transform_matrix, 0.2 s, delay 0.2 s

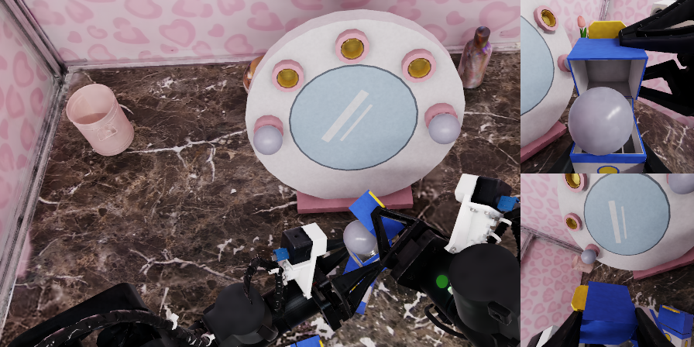R 273 -59 226, 78 51 -35, 5 -62 -78, 50. L 254 -25 159, 58 -82 6, -79 -54 29, 46. Camera 4 1 856, 47 15 -87, 7 -99 -13
right matrix: 0.620 0.051 0.783 0.273 -0.595 -0.620 0.511 -0.059 0.512 -0.783 -0.354 0.226; gripper: 0.050
left matrix: 0.210 -0.790 0.576 0.254 0.213 -0.538 -0.815 -0.025 0.954 0.294 0.056 0.159; gripper: 0.046

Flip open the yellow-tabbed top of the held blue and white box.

right matrix: 0.474 -0.454 0.754 0.267 -0.826 0.066 0.559 -0.050 -0.304 -0.888 -0.344 0.230; gripper: 0.048
left matrix: 0.216 -0.748 0.628 0.243 0.263 -0.574 -0.775 -0.007 0.940 0.333 0.072 0.173; gripper: 0.044
